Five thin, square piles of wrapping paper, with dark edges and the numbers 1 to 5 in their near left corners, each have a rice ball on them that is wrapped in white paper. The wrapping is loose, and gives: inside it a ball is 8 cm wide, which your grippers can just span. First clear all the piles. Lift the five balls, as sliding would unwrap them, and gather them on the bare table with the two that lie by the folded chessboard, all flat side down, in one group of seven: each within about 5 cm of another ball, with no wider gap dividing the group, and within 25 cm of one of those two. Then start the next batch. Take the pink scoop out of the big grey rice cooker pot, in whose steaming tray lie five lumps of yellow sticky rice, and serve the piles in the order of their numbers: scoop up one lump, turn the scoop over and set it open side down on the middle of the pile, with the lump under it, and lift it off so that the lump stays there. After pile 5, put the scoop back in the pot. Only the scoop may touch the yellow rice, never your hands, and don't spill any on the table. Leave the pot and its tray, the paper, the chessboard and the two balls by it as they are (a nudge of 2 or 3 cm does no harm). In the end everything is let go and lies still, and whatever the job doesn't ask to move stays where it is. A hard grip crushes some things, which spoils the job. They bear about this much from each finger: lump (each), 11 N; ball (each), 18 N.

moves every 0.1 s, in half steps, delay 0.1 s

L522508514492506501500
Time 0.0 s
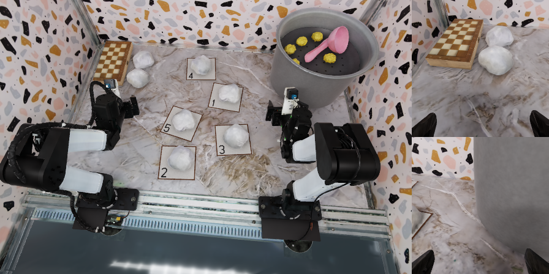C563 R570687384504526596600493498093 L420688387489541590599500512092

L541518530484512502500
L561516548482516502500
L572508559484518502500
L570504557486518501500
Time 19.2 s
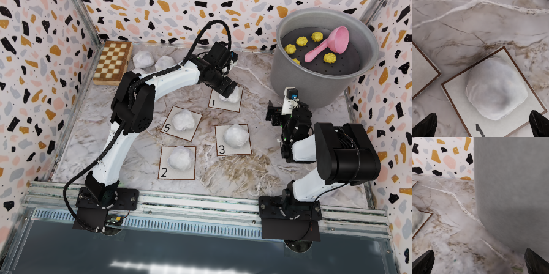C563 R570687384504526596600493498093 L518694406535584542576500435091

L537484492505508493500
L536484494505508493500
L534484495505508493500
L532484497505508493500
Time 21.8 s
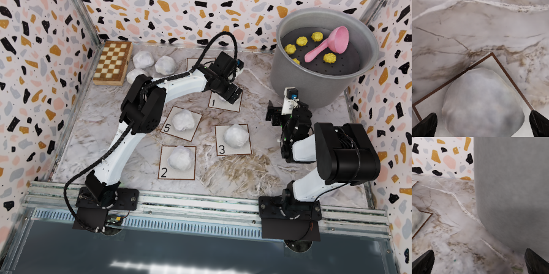C563 R570687384504526596600493498093 L525705406540582541573499431091

L511522511502500498500
L509510509
L507508505
L507502505502500500495
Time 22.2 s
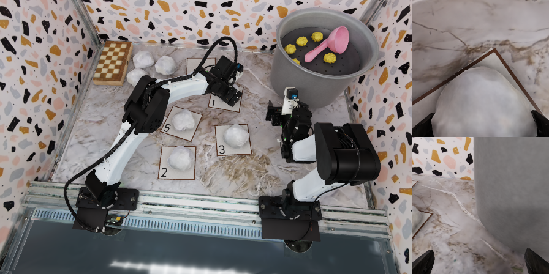C563 R570687384504526596600493498093 L525709407539583541573499431091

L507498505502500498495
L507498507502500498495
L505498508502500498495
L507498505502500498495
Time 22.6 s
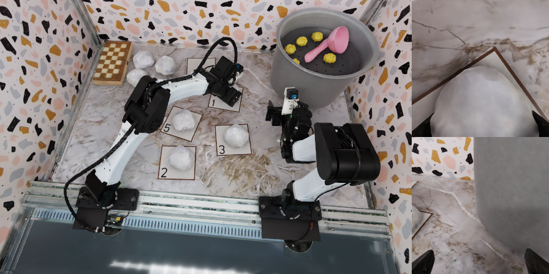C563 R570687384504526596600493498093 L525709407539583541573499431085

L507498505502500498495
L506496503502500498495
L504496504502500498495
L504496502502500498495
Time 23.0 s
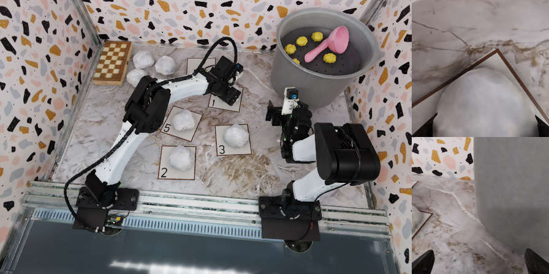C563 R570687384504526596600493498093 L525710407539582541573500432080

L502496504502500498495
L502496502502500498495
L495488494496500502508
L489480487493500507500
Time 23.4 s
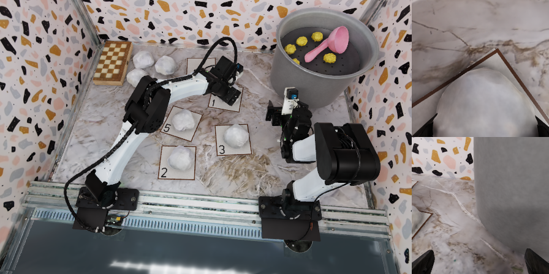C563 R570687384504526596600493498093 L525710407539582541573500432079

L486452485493500507500
L484424484493500507500
L498390498502500500500
L512356515511500491500
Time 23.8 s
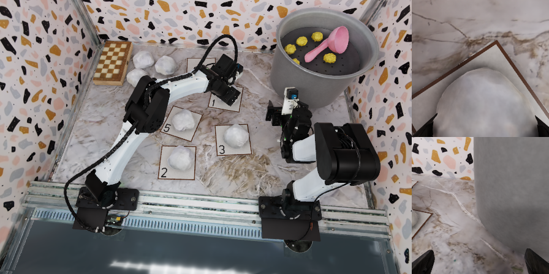C563 R570687384504526596600493498093 L524708406535586537573499432079

L516370518515500486500
L509398511513500489500
L500432500507500493500
L498436500506500495500
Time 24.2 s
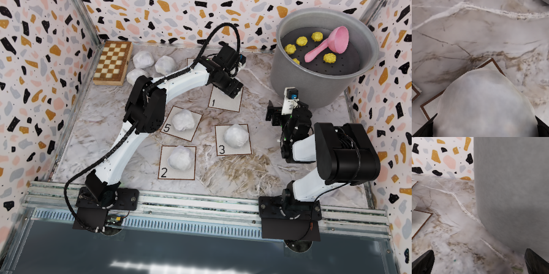C563 R570687384504526596600493498093 L526699408537584539573499431079

L500436502507500493500
L502432504509500493500
L505432506509500493500
L505436508509500493500
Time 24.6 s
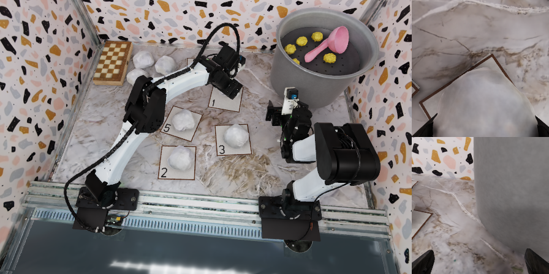C563 R570687384504526596600493498093 L525699407537585537573499431079

L505444508509500493500
L505462506508500495500
L502488504
L500508502
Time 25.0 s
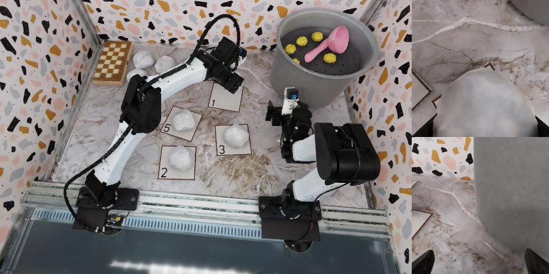C563 R570687384504526596600493498093 L526690407540582541573499431079

L500518502
L500518500
L500518500
L500516502
L500516502
L500516500
L500516500
L500516500
L498516498
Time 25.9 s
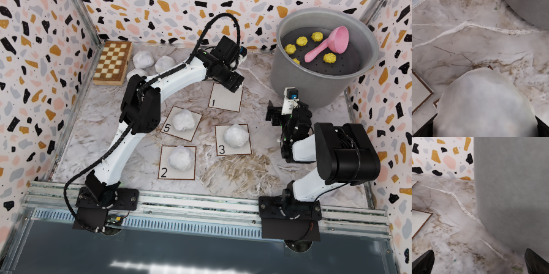C563 R570687384504526596600493498093 L526689408541581542572499431079

L498518498
L498518498
L475510509500494498500
L452502519504488496500
L426496520504482496500
L409454530507478493500
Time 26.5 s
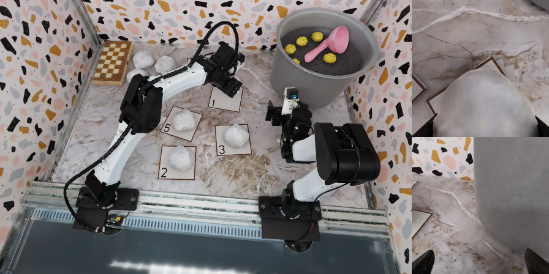C563 R570687384504526596600493498093 L523699406537584539573499432079

L406412542515476486500
L434392545518480482500
L437402537516482484500
L434428527513482487500
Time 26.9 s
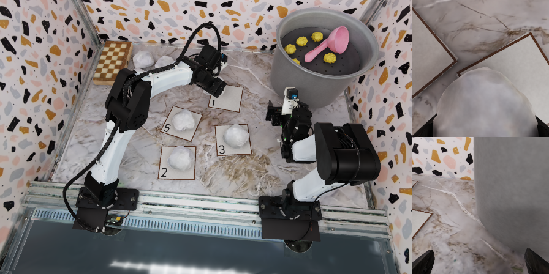C563 R570687384504526596600493498093 L508698410532584543579500439079

L417452517507482491500
L427458514503482494500
L424452520505482493500
L422442524509480491500
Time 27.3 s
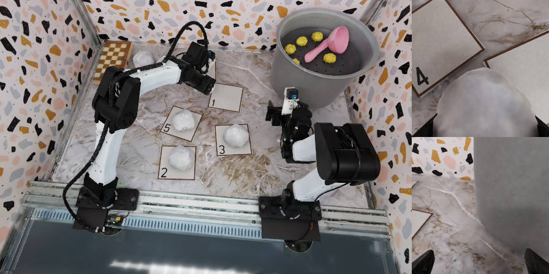C563 R570687384504526596600493498093 L497698411529584545583501445079

L413442519509480491500
L430442519509482491500
L428444522509482491500
L426448520507482493500
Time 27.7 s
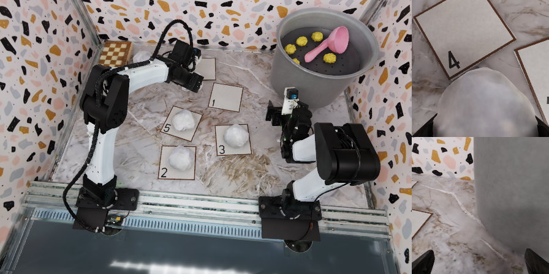C563 R570687384504526596600493498093 L485697413526584548588501452079

L413452515507482493500
L427454514507484493500
L425450518509484493500
L426448522511484493500
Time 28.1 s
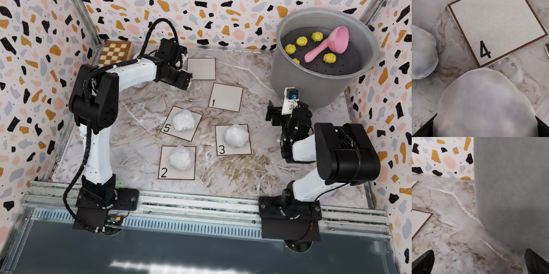C563 R570687384504526596600493498093 L472696415521584550592501460079

L418448523511482493500
L432450519511486493500
L436468523513486493500
L442488524513488493500
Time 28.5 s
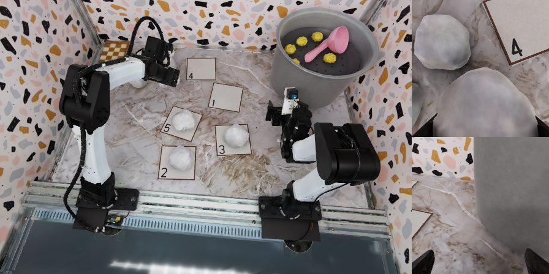C563 R570687384504526596600493498093 L460695418517583553595500469079

L454492519513492493500
L471508515510494495500
L487518513510498495500
L499526510508500495500
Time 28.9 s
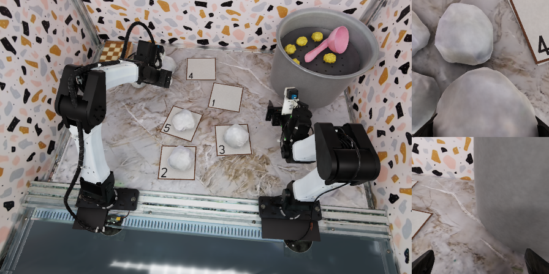C563 R570687384504526596600493498093 L453699420515582556597501474079

L498534504
L500538500500500498500
L500532498
L500522500498502498500
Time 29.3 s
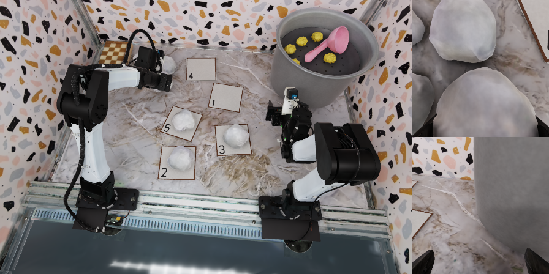C563 R570687384504526596600493498093 L453705419515581557597501474079

L500516500
L500512500
L500514498
L500518496498500498500
